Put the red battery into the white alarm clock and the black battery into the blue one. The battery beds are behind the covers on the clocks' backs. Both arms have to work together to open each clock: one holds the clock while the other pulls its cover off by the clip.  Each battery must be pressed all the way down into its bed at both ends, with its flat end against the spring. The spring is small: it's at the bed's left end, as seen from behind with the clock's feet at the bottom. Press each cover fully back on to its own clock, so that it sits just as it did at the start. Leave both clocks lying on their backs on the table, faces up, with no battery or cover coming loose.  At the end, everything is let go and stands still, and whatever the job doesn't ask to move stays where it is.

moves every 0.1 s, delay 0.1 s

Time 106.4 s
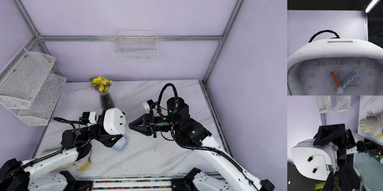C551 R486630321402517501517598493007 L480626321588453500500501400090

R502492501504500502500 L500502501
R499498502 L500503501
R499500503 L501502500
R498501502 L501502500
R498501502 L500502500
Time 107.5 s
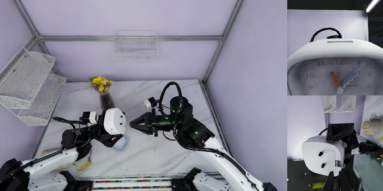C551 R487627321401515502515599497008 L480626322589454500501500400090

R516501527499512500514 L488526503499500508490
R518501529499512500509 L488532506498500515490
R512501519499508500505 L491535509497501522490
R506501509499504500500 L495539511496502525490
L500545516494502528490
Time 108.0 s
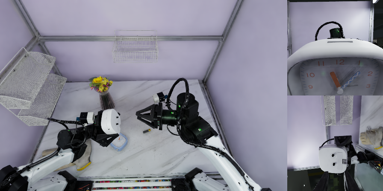C551 R493627331402515516514599496023 L475634325593464506506500400090

L503547520492502529490
L503543522493502529490
L502541521494502528490
L501543521494502528490
L501546521493502528490
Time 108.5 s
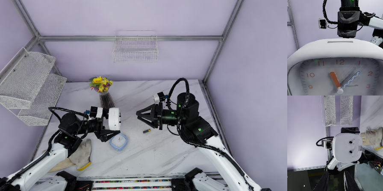C551 R493627331402515516514599496023 L474647335599497511511495401090

L501550521492502529490
L500549520492501528490
L498547520494501528490
L498544520494500527490
L498541520495500527490
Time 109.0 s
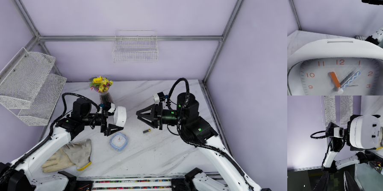C551 R493627331402515516514599495023 L474662346594531512515491402090

L498540520495500527490
L499538519495501526490
L501537519495501526490
L501537519494501526490
L501536519494501525490
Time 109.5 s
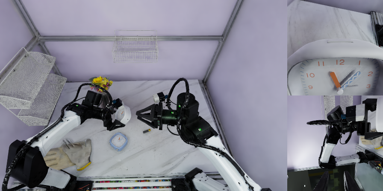C551 R493627331402515516514599495023 L473676356578562512522491403090

L501536519494500525490
L501536519494500525490
L502536518494500525490
L501537519493499525490
L500538517493499526490
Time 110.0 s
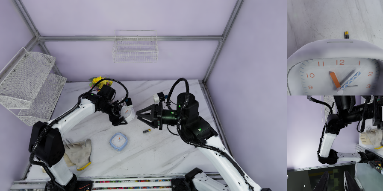C551 R493627331402515516514599495023 L473688366553584510527494404090

L499539517492499526490
L499538514492498526490
L499538511492498525490
L497536507492497523490
L497534504491497522490
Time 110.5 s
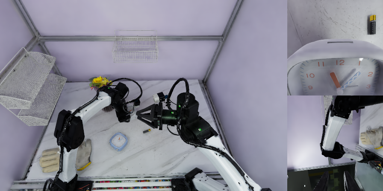C551 R493627331402515516514599495023 L474701376525597507530499404090

L496532500491497520490
L496531497492497519490
L496524491492497514490
L497522489493498510490
L498520490494498506490
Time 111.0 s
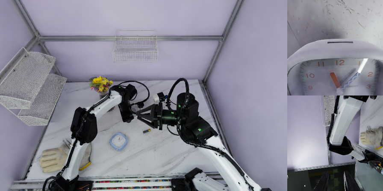C551 R493627331402515516514599495023 L473710380504600504532502405090

L500520492495498504490
L501522491495499503490
L501522490494499503490
L502524489494499503490
L503524490494499502490
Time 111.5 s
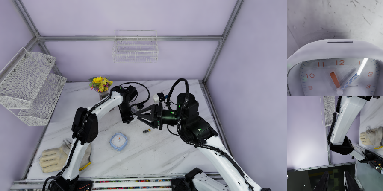C551 R493627331402515516514599495023 L472712380501600504533503406090

L503526489494500502490
L502526489494500502490
L502523489494500502490
L502520489494500502490
L503517489494500502490
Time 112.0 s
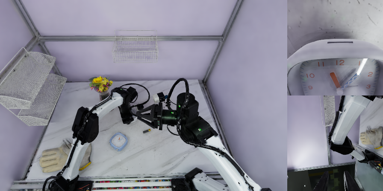C551 R493627331402515516514599495023 L472715380500600504533503406090

L502517488494500502490
L502517488493500502490
L502515489494500502490
L501510492495499501490
L501502495
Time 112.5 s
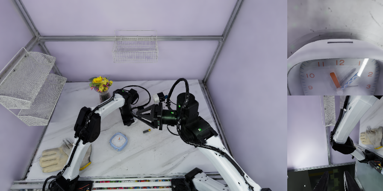C551 R493627331402515516514599495023 L473719379498600501532501405090

L501500495
L501500495
L501500496
L501500496
L501500498
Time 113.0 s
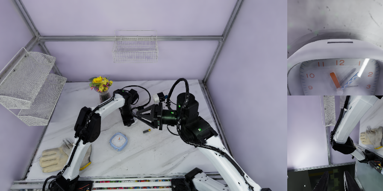C551 R493627331402515516514599495023 L473719378499600500534500406090

hold
hold
hold
hold
L500501500501501500514
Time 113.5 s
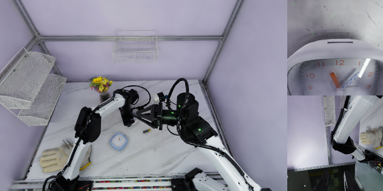C551 R493627331402515516514599495023 L473719378499600498534499406090

L500501500501501500506
L500501500500501500506
hold
L498501502
L498500502
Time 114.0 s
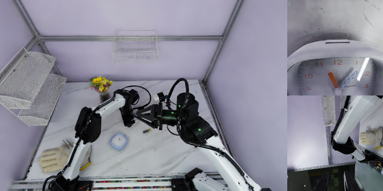C551 R493627331402515516514599495023 L473719377499600498533499406094

R506504498504496498505 L494491500
R513508495508491496505 L491482499
R510515494512486494508 L487474498
R504520492514481493506 L485465497
R494523491516478493508 L484457497
R490522491517476493505 L484449500504499498500
